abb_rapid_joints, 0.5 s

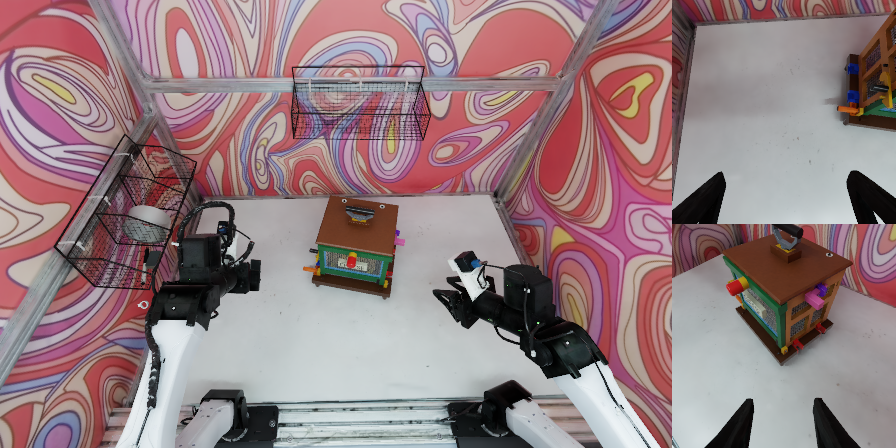R joints 19 39 46 -41 -16 -11, 220 -180 259, 67 53 -52, 62 -79 -1, 43. L joints -3 56 61 -51 1 2, 280 288 257, 69 -4 -72, -6 -100 0, 86. Camera -119 63 905, 63 -1 -77, -2 -100 -1
T_ROB_R: MoveAbsJ [19.1,39.5,46.4,-40.6,-16.3,-10.6], vmax, fine, tool0;
T_ROB_R: g_MoveTo 43.1;
T_ROB_L: MoveAbsJ [-2.6,55.9,60.9,-50.8,0.7,1.9], vmax, fine, tool0;
T_ROB_L: g_MoveTo 86.1;

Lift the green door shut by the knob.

T_ROB_R: MoveAbsJ [19.1,39.5,46.4,-40.6,-17.9,-10.7], vmax, fine, tool0;
T_ROB_R: g_MoveTo 43.0;
T_ROB_L: g_MoveTo 87.0;
